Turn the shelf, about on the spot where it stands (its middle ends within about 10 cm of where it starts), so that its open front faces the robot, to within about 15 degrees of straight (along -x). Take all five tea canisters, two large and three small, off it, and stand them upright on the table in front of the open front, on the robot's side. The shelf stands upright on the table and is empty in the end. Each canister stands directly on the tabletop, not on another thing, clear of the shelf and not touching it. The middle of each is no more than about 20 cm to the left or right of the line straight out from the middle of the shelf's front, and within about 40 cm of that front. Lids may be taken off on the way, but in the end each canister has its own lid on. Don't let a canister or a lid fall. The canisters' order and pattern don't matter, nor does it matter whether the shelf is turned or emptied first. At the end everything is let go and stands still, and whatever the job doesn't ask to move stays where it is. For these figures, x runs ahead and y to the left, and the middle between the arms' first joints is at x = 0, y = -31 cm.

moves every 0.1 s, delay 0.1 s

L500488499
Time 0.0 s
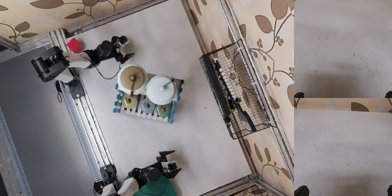C587 R548802182589538527532493406091 L481809332574554539551492414091

L499476497501501499500
L500454496502502497500
L502438496503503495500
L501432494502504496500
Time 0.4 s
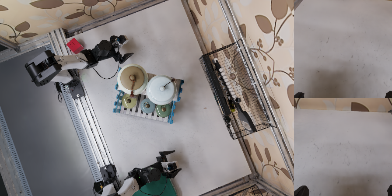C587 R548802182589538527532493406091 L480801331576552540551492414091

L498436490501505499500
L496442487499506502460
L495444486499506503460
L495443485499507503474
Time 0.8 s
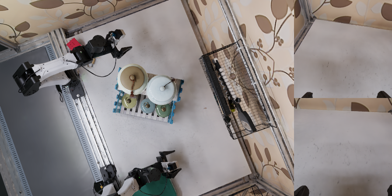C587 R548802182589538527532493406091 L481774330580544540548492413052

L495442484499507502494
L495440483500507501500
L495439482500507501500
L495438479501508501500
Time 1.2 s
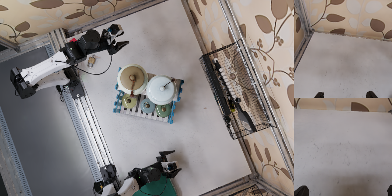C587 R548802182589538527532493406091 L481756328583542537544492411046

L494438478501509500500
L494443475501510501500
L495448474500510502500
L496454469500511504500
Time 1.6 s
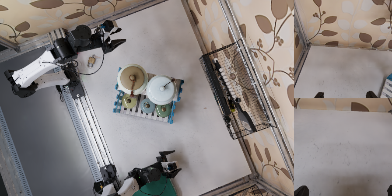C587 R548802182589538527532493406091 L480733323586538533538493408046

L496457466500512504500
L495468461501513505500
L494477458501514506500
L493486459501513507500
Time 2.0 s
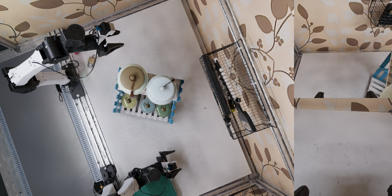C587 R548802182589538527532493406091 L480717313590538523527494404046

L493493460502513508500
L493499458503513508500
L493502458504513508500
L494502473503508506500
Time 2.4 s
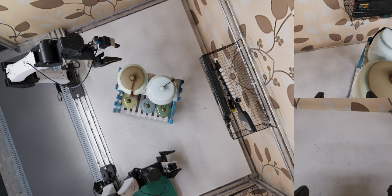C587 R548802182589538527532493406091 L479714297590544507510495401046

L495500479504506504500
L495500482504505503500
L496498478503506503500
L496496482503505502500
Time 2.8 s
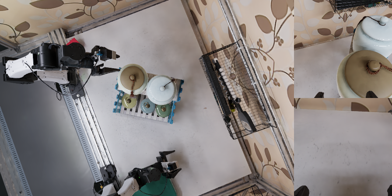C587 R548802181589538527532493406091 L478716287587549498499498400046

L497496487503503501500
L497497493
L497497494501501500500
L498496495501501499500
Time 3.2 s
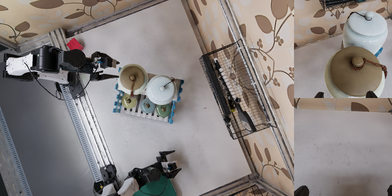C587 R548802181589538527532493406091 L477716283586551496495500400046

L498495493501502499500
L498495492501503499500
L498496492
L499495494501502499500
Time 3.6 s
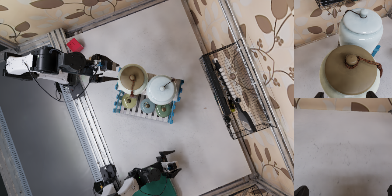C587 R548802181589538527532493406091 L477717280585552493492501400046

L499495497
L499495500
L499494500
L499494500
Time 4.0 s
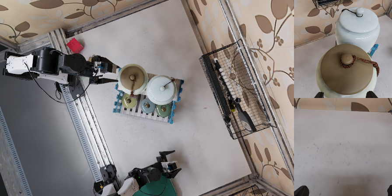C587 R548802181589538527532493406091 L477717279585553493491501400046

L499494500
L499494500
L500496500
hold
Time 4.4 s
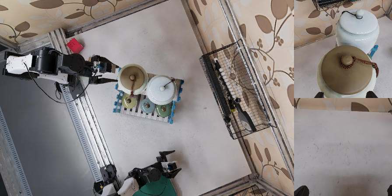C587 R548802181589538527532493406091 L476715279585551493491501400046

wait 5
L510503499
L519505497500500499500
L531508495499500498500
L539509494499501496500
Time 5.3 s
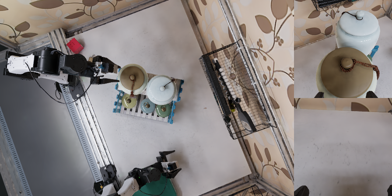C587 R548802181589538527532493406091 L479716279585552493491502400046

L539511495499500496500
L537509496499500495500
L528506496499500495500
L522504497499500495500
